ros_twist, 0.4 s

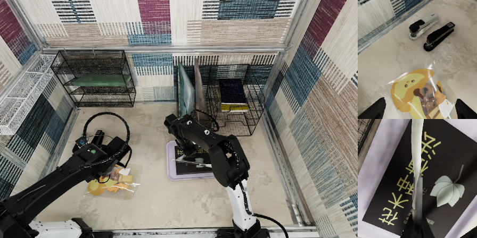R 357 -115 76, 12 -22 -97, -85 -53 1, 8. L 250 268 194, 47 51 -72, 73 -69 -1, 85. Camera -123 -68 909, 63 0 -77, -2 -100 -2

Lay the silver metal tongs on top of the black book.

right_twist: {linear: {x: 0.011, y: -0.002, z: -0.063}, angular: {x: -0.02, y: 0.00, z: -0.02}}
right_gripper: {position: 0.000}
left_twist: {linear: {x: 0.000, y: 0.000, z: 0.000}, angular: {x: 0.00, y: 0.00, z: 0.00}}
left_gripper: {position: 0.085}
